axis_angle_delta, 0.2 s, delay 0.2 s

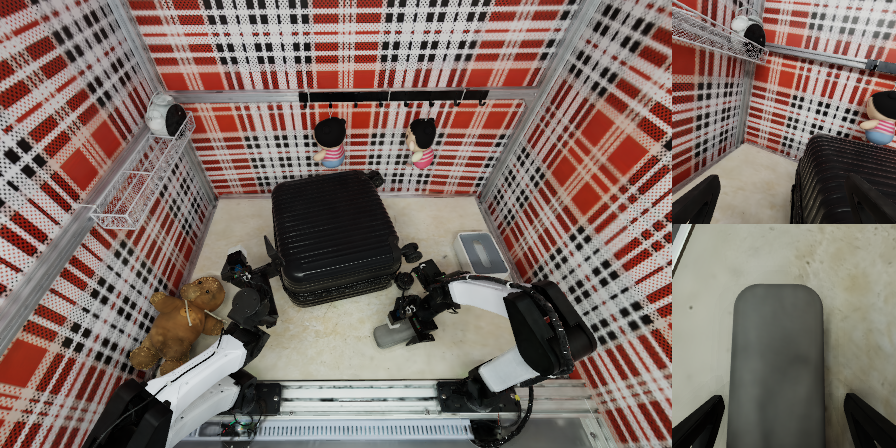R 179 -139 25, -17 50 -85, 95 31 0, 90. L 298 279 279, 93 33 16, 30 -93 20, 90. Camera -121 55 878, 64 0 -77, -1 -100 -1

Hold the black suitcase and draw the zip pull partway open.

right position: -0.2 -0.1 -0.5; rotation: -0.21 0.27 -0.94 0.8
